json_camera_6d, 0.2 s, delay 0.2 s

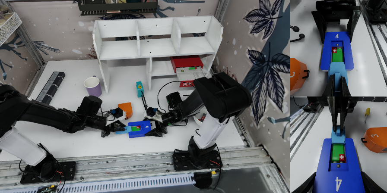R 7 150 782, -88 39 28, -13 -75 65, 70. L -105 146 757, 82 30 49, 11 75 -65, 8. Camera 712, -1 -65 -76
{"right": {"position": [0.007, 0.150, 0.782], "rotation": [-0.467, -0.534, -0.705, -0.127, -0.749, 0.651], "gripper": 0.070}, "left": {"position": [-0.105, 0.146, 0.757], "rotation": [0.565, -0.587, -0.580, 0.110, 0.750, -0.652], "gripper": 0.008}}

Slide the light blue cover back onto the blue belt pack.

{"right": {"position": [0.007, 0.150, 0.782], "rotation": [-0.467, -0.532, -0.706, -0.128, -0.749, 0.650], "gripper": 0.029}, "left": {"position": [-0.079, 0.140, 0.761], "rotation": [0.563, -0.592, -0.576, 0.136, 0.754, -0.642], "gripper": 0.000}}
